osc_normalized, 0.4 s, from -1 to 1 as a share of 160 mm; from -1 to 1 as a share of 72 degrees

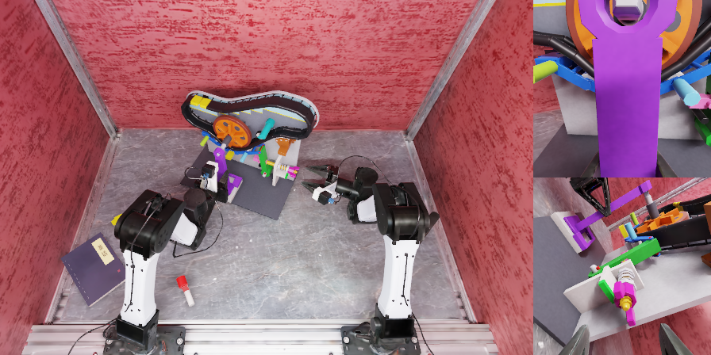R 465 -140 108, 38 92 -1, 42 -16 89, 55. L 478 137 108, 95 -32 -3, -32 -95 1, 36. Camera -132 21 962, 57 -3 -82, -1 -100 3

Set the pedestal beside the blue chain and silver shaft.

[0.000, 0.000, 0.000, 0.000, 0.000, 0.000, -0.18, 0.018, -0.016, 0.000, 0.000, 0.000, 0.000, 1.00]
